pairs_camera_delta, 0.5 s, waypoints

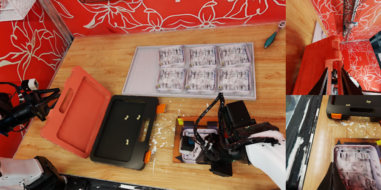R 164 191 651, -45 45 77, 15 -82 56, 2. L -278 -2 741, 83 -49 25, -7 -54 -84, 32. Camera 705, -26 -56 -79

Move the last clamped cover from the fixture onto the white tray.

R: position x=-14 y=-21 z=-41 rotation rx=-0.7 ry=+1.2 rz=+0.4 grip=-2 | L: rotation rx=-0.1 ry=+0.0 rz=-0.1 grip=+1
